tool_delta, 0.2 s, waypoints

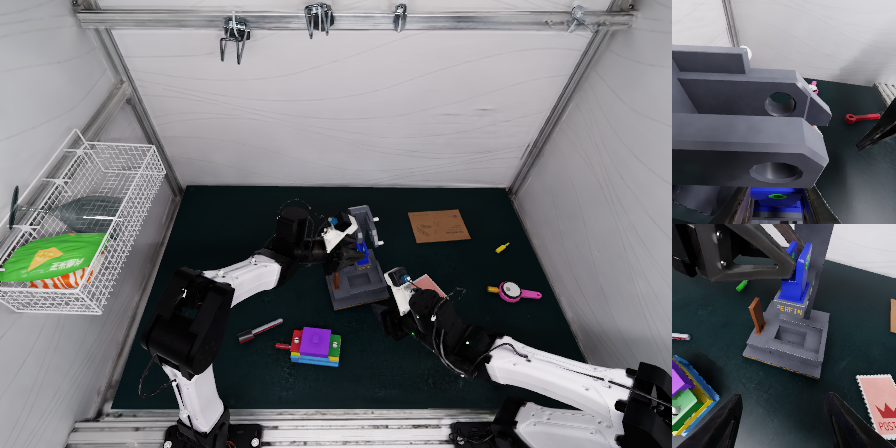R 127 739 383, -45 53 72, 85 1 52, 65. L 59 698 500, 93 28 24, 26 -1 -97, 38. Camera 877, 1 77 64, 100 -1 0

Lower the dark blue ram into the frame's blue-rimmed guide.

R500500500500500500501 L492501505500499499497
